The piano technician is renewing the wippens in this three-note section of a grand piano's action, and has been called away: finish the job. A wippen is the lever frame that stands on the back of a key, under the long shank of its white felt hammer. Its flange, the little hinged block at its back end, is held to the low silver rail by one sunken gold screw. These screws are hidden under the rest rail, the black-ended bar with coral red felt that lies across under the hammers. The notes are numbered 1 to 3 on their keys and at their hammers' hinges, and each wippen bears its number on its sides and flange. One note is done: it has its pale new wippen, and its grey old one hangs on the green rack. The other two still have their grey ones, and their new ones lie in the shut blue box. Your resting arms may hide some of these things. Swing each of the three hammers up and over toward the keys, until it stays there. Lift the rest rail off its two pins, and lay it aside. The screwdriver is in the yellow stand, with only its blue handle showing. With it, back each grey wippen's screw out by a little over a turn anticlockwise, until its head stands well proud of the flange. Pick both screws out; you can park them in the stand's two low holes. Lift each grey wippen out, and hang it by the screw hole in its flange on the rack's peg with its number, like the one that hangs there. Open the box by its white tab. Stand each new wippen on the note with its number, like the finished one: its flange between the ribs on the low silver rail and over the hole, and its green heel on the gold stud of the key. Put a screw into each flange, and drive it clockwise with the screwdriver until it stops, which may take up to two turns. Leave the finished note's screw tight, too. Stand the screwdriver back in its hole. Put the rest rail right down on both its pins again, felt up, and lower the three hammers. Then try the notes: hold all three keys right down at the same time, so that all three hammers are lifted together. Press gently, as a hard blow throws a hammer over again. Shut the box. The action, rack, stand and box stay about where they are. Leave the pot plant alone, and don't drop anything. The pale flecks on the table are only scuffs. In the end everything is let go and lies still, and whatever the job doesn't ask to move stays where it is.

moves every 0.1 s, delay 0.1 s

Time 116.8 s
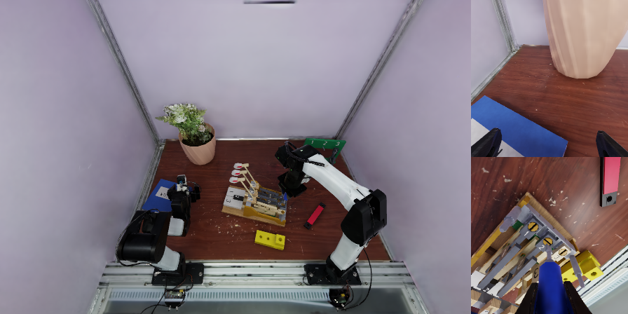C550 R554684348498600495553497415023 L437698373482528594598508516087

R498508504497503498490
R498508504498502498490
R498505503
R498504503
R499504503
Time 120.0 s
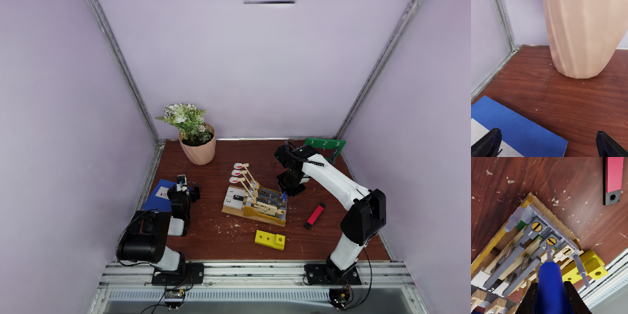C550 R553683349497600496550498414023 L437698373482528594598508516087

R502499496
R502498496
R501497497
R500497498
hold
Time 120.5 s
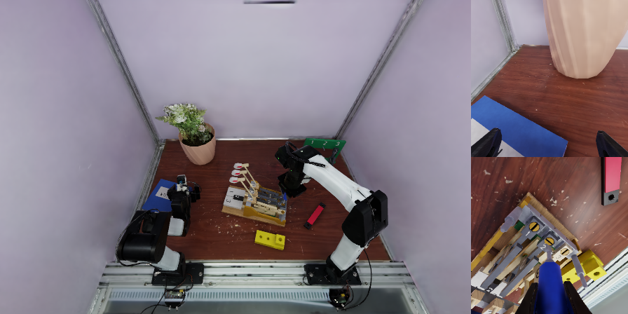C550 R554683348497600497550498414023 L437698373482528594598508516087

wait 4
R500502501498500499490
R500504501
R500505502
R500507502497499499490
R500509502496499498490
R499510502496500498490
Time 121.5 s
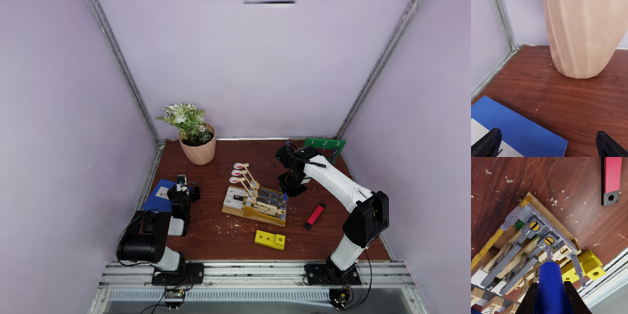C550 R554683348497600497551499414023 L437698373482528594598508516087

R499511503495500498490
R499511503496500498490
R499509503496500498490
R499506502497501499490
R499505502
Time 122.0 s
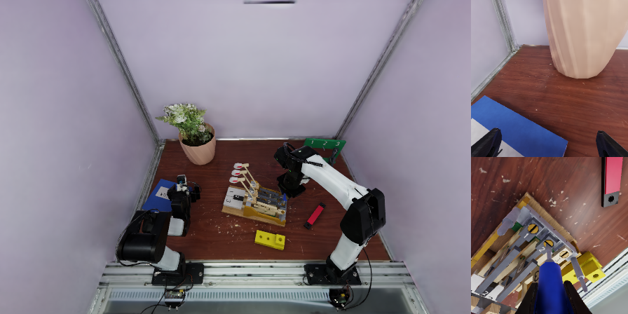C550 R554685348499600494552496415023 L437698373482528594598508516087

R499504502
R499504502
R499504502
R499503502
R500501502
hold
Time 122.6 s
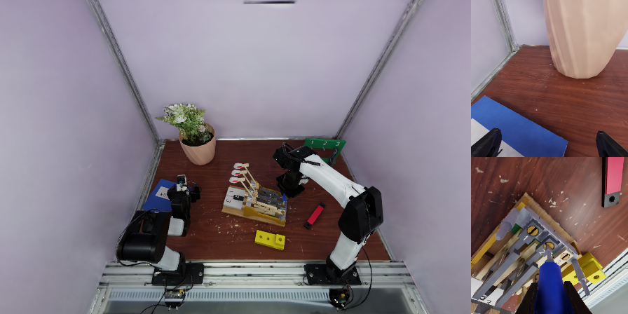C550 R554687349499600492552494415023 L437698373482528594598508516087

hold
hold
hold
hold
hold
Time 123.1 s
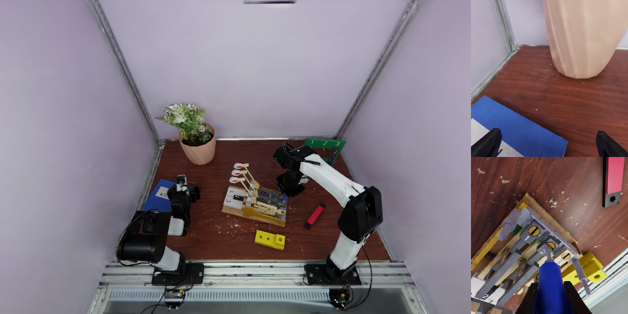C550 R554686349499600492551494414023 L437698373482528594598508516087

R500500499501479500490
R499500499502458500490
R499500499503441500490
R501500499504432500490
R501500498504427500490
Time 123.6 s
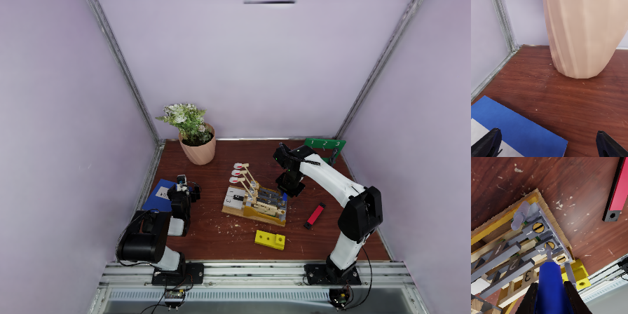C550 R554686349500600492577495436023 L437698373482528594598508516087

R501499498504425501490
R501499497504421501490
R501499497504417501490
R502499497504420500490
R502500498503425500490
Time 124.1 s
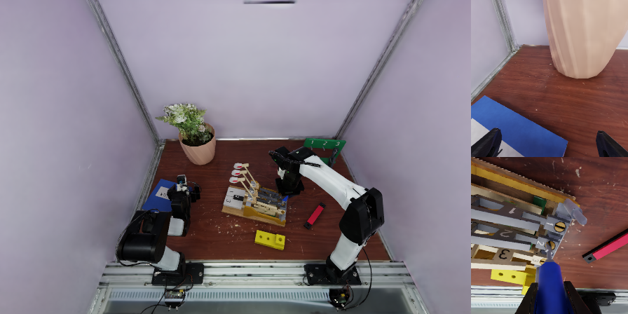C550 R553686348502600495598499519023 L437698373482528594598508516087

R502500499503427500490
R502500499503426500490
R502499499503424500490
R502499498503423500490
R502499499503443499490
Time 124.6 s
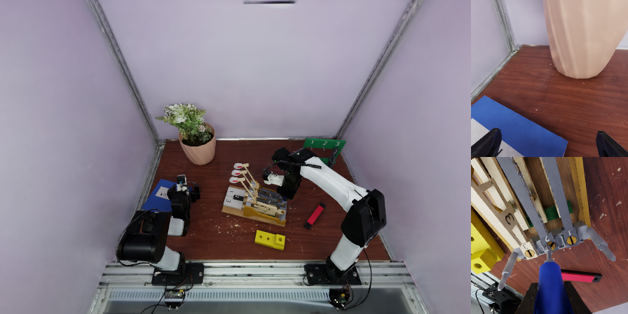C550 R553686348502600497549501587023 L437698373482528594598508516087

R501499499503464499490
R502490497506485501490
R504480495510497503490
R503480495509501504490
R501484496507501504490
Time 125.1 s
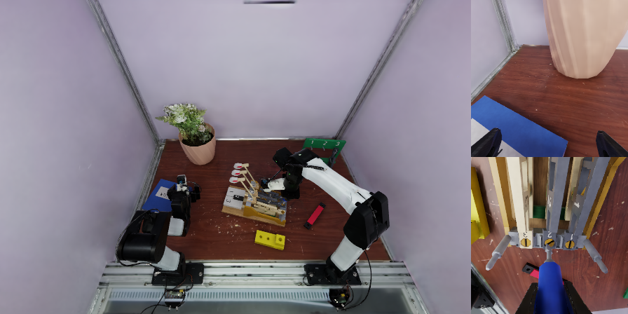C550 R555684348502600502517498599023 L437698373482528594598508516087

R499493498504500502490
R498500499
R498500499
R498500499
R498500499
R498499499
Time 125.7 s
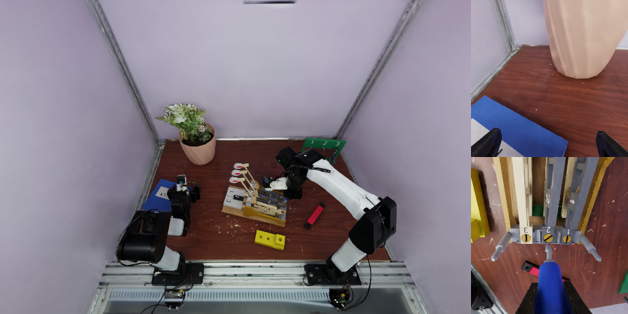C550 R555681347501600505517495598023 L437698373482528594598508516087

R499498500
R499497500
R500498500
hold
hold
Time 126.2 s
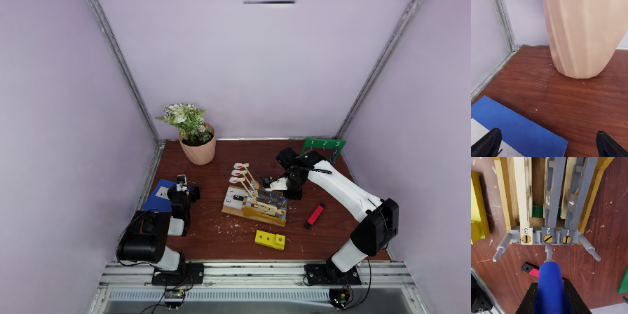C550 R555681347500600507517493598023 L437698373482528594598508516087

hold
R499502499498518500490
R498502498497535500490
R496503497496551501490
R495503498494560501490
R495502500494567501490
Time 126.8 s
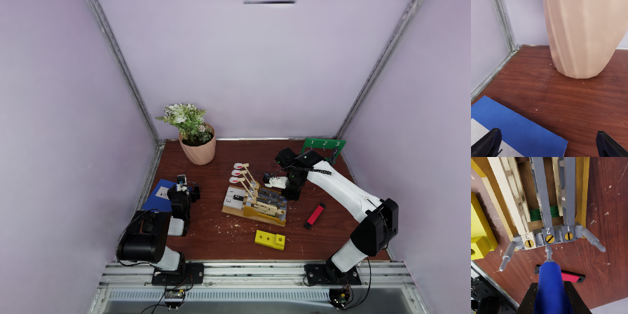C550 R554681346500600506546495588023 L437698373482528594598508516087

R494502502494570501490
R494501501495571502490
R495501500496570502490
R496500500497570502490
R496500501497571502490
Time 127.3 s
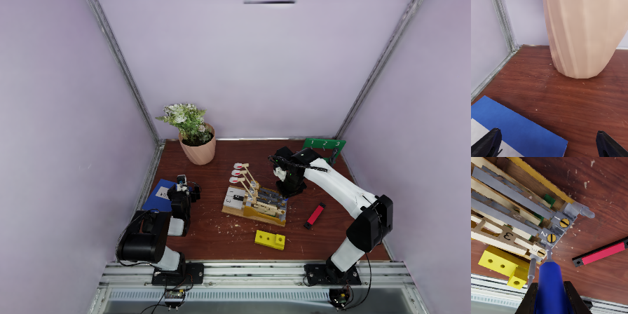C550 R553681346501600502596499527023 L437698373482528594598508516087

R497501503498552501490
R498503504498533501490
R499505504498517500490
R500506504498509500490
R500507504498505500490
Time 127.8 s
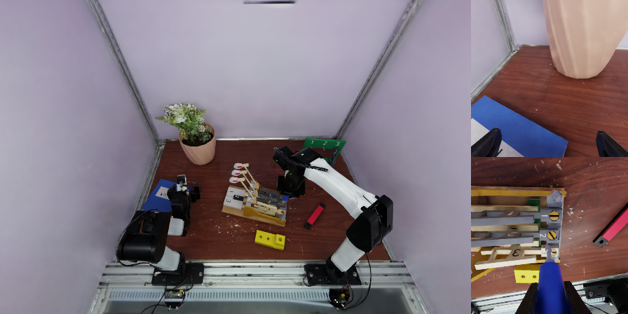C550 R552681346499600502597501477023 L437698373482528594598508516087

R501508504498503499490
R501509504
R502509503497501499490
R502509503497501499490
R502508503
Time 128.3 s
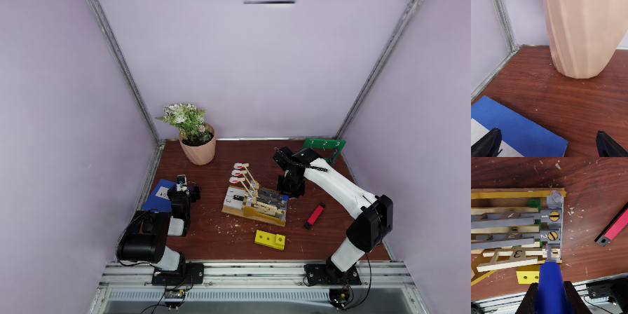C550 R552681346499600502597502474023 L437698373482528594598508516087

R501508503
R501508503
R501508503
R501507502
R501504502
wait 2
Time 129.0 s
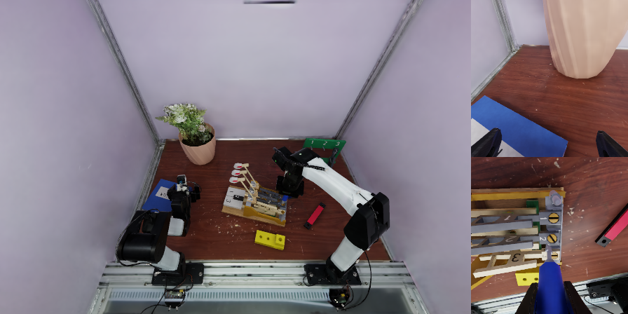C550 R552683347500600499596500474023 L437698373482528594598508516087

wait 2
R501501500500502500490
R502501501500505499490
R502502502499508499490
R503502503499510499490
R503502503499511499490
R503501503500512500490
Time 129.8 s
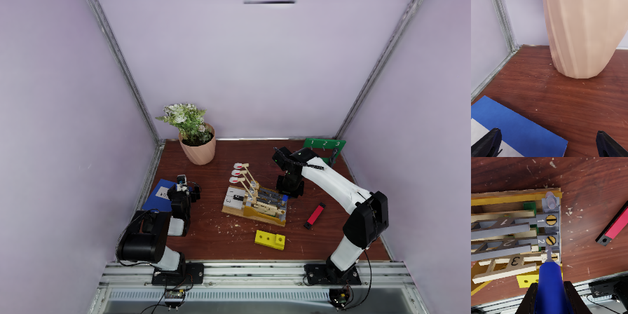C550 R553684347500600498595499468023 L437698373482528594598508516087

R502500503500512500490
R502500503500512499490
R501502503500509499490
R500502502499507499490
R500502502499504499490
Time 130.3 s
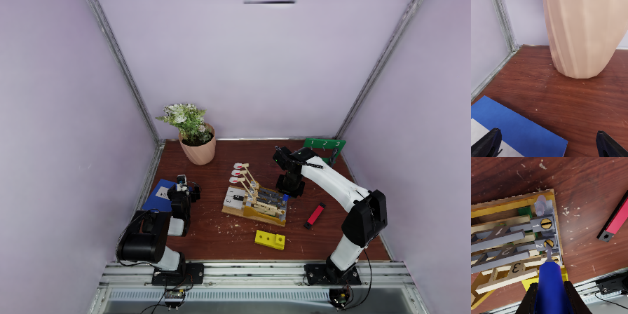C550 R554685348501600497591498458023 L437698373482528594598508516087

R500503503499503499490
R500501502
R500499502
R500497502
R500497502
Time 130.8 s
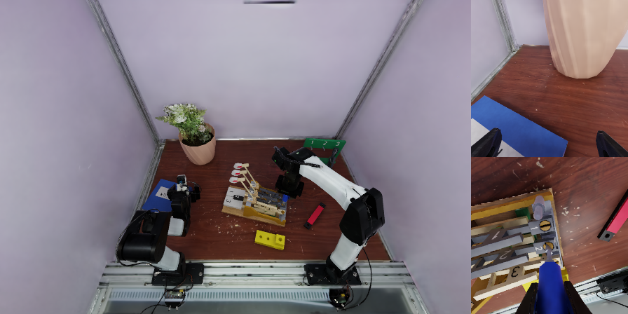C550 R554687348502600495590496457023 L437698373482528594598508516087

R500497502
R500497502
R500497502
R500497501
hold
hold
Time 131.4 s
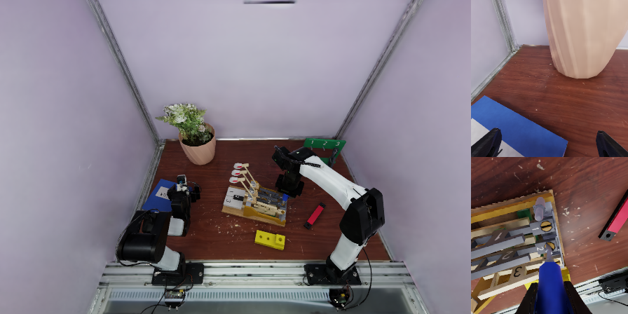C550 R554686349501600496589497455023 L437698373482528594598508516087

hold
R500500499501477500490
R500500499501455500490
R500500498502436500490
R501500497502426501490
R502500497502419501490
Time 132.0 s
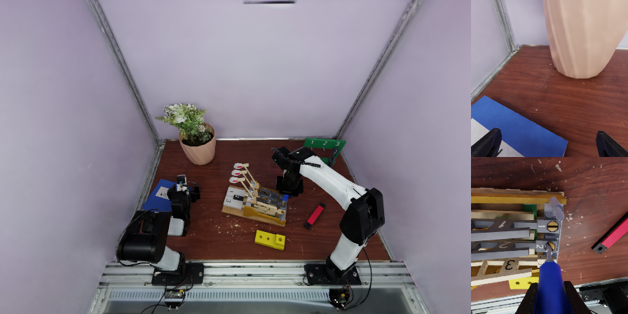C550 R554686349502600496599498489023 L437698373482528594598508516087

R502500496502414501490
R502500497502415500490
R502500497502417500490
R502500497502417500490
R502500497502416500490
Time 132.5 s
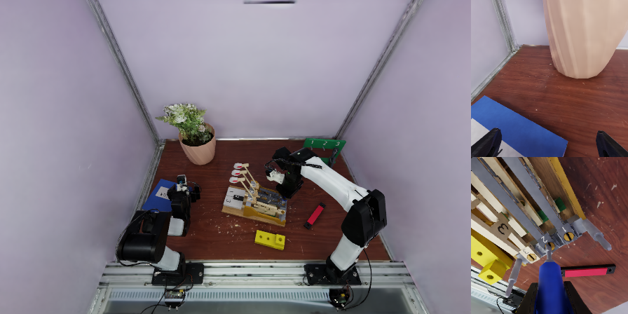C550 R554686349502600498567501574023 L437698373482528594598508516087

R502500497502438500490
R501500497502460500490
R502491495505482501490
R503481492508495504490
R502481492507499504490
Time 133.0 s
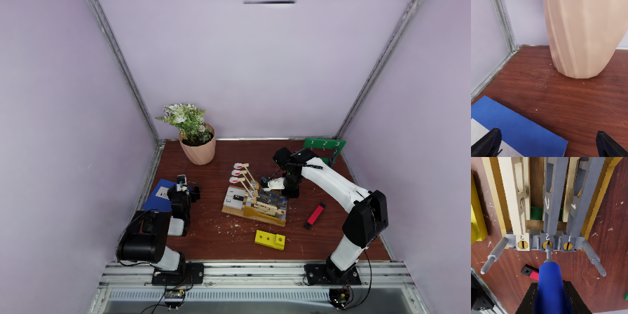C550 R555686349502600501518499598023 L437698373482528594598508516087

R500485493506499504490
R499494495503499502490
R498500495
R498500495
R497500495
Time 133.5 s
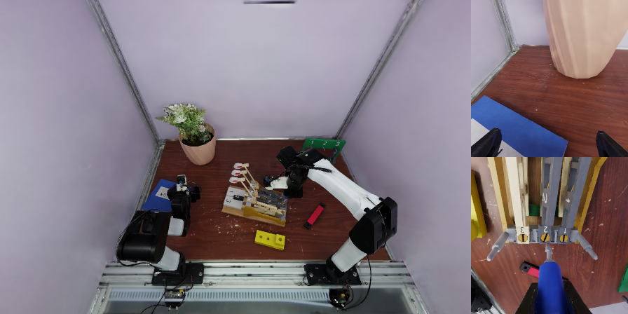C550 R556681348500600506518494598023 L437698373482528594598508516087

R497499496
R497498498
R498498499
hold
hold
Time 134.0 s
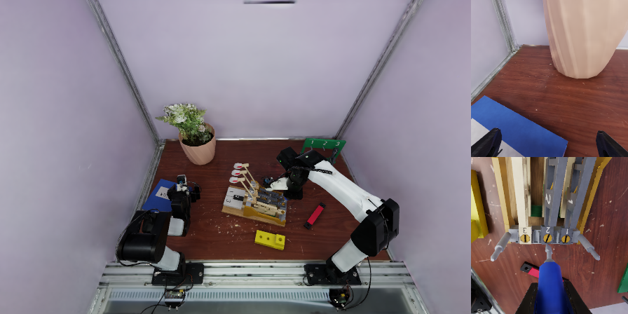C550 R555681347500600507517493598023 L437698373482528594598508516087

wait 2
R497501498497519500490
R495502496495539500490
R494501497494557500490
R493501500494567500490
R495501502495572501490
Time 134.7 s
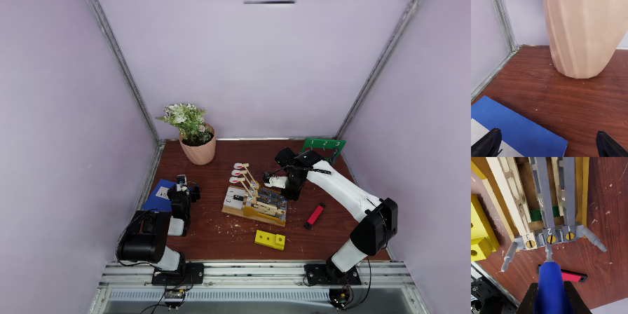C550 R554681346500600505549495587023 L437698373482528594598508516087

R496501501496574501490
R499501502497554501490
R500502504498534500490
R501504505499518499490
R502505506499510499490
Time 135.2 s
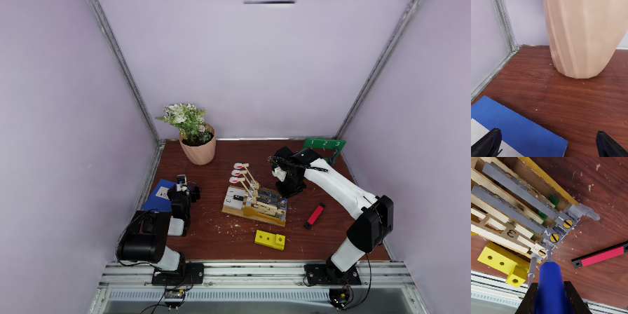C550 R552681346500600502592499538023 L437698373482528594598508516087

R503506506499505498490
R503507506499503498490
R503508505499502498490
R504508505498502498490
R504508504498501498490
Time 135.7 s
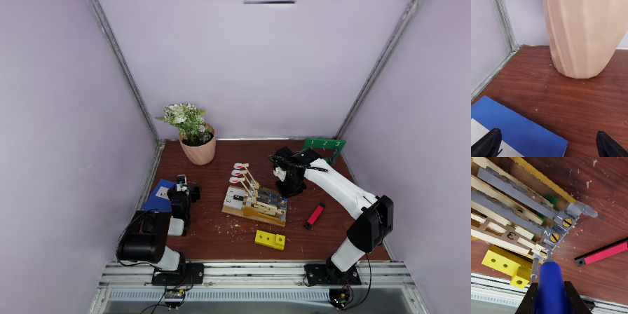C550 R552681346500600502594500534023 L437698373482528594598508516087

R503507504
R503507504
R504507504498501498490
R504507504498501498490
R503507504
R502505503
R501502502
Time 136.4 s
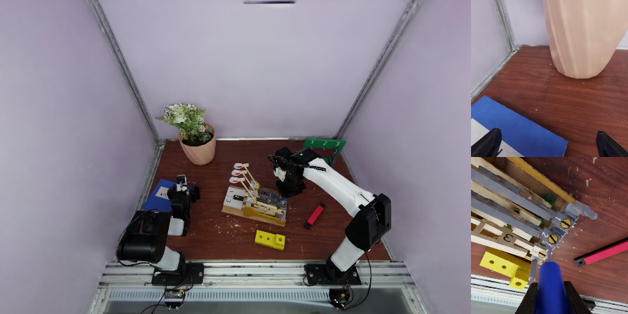C550 R553683347500600500595500532023 L437698373482528594598508516087

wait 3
R501500501500502499490
R501501501500504499490
R502502502500507499490
R503502503500509499490
R503502503500510499490
R503503504500510499490
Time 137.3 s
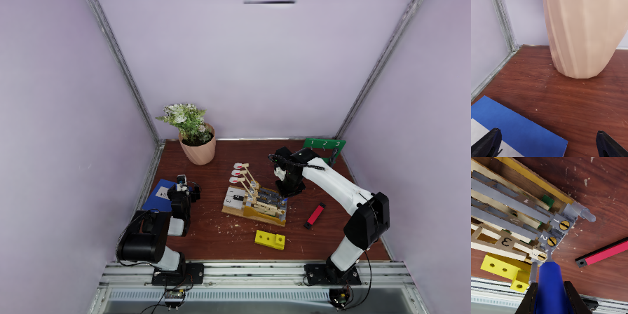C550 R553683347501600500596499528023 L437698373482528594598508516087

R502502503500510499490
R502502504500510499490
R502503503499508499490
R501503503499505499490
R500503503499503499490
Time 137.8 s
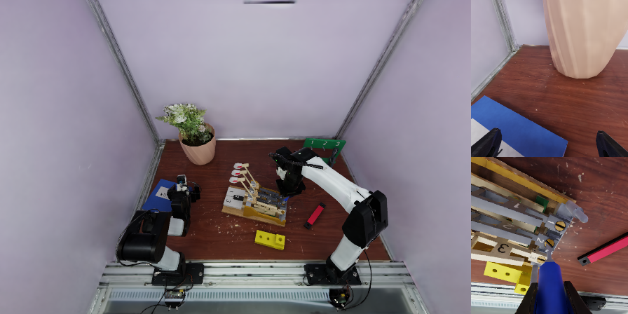C550 R554685348502600498598499519023 L437698373482528594598508516087

R499503503
R499501502
R499499502
R499499502
hold
R500499502
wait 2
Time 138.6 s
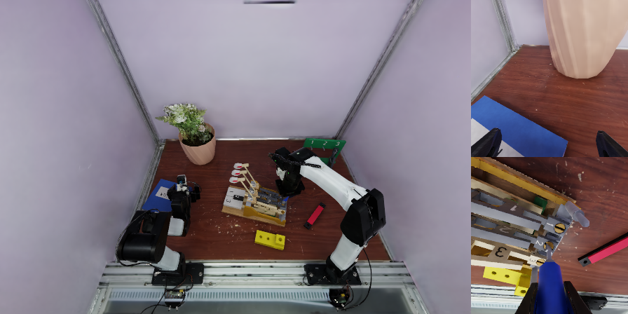C550 R554686348503600497598498518023 L437698373482528594598508516087

hold
hold
hold
hold
hold
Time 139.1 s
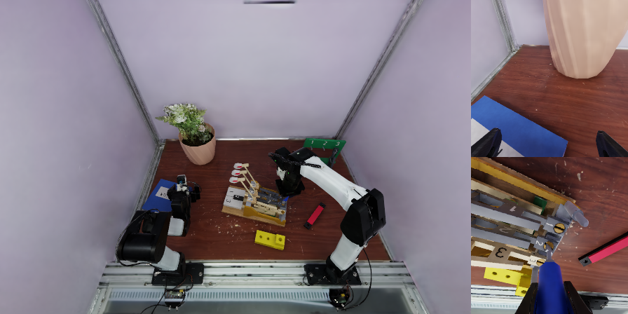C550 R554686348502600497599498517023 L437698373482528594598508516087

hold
R499499500501481500490
R498499500502462501490
R499499498502443501490
R500499496502432501490
R501499495502430501490
R502500495502431501490
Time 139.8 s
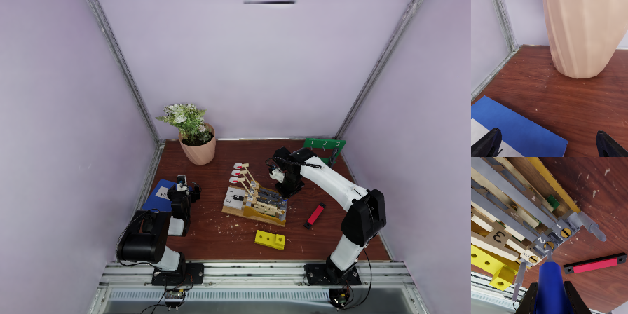C550 R554686349502600497581500559023 L437698373482528594598508516087

R502499496501431501490
R502499496501430500490
R502499496501448500490
R501499496501466500490
R503489493504485502490
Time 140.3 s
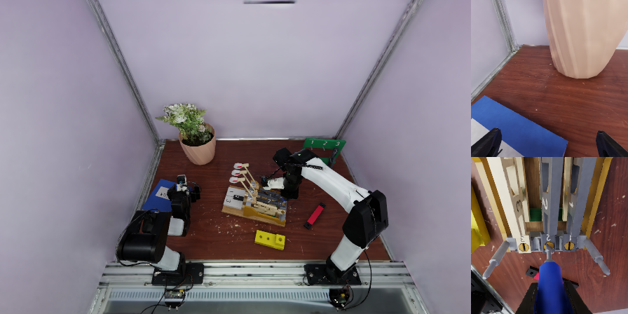C550 R554687349502600499523500597023 L437698373482528594598508516087

R504479491507497504490
R503479492507500504490
R502484492505500504490
R501493493
R500499493
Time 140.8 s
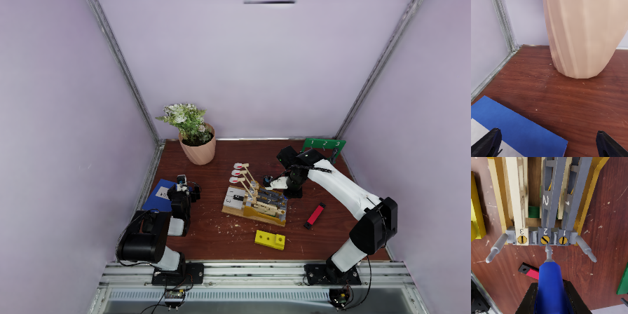C550 R555681349499600507517493598023 L437698373482528594598508516087

R500500493
R500500493
R501499494
R500497495
R499497497
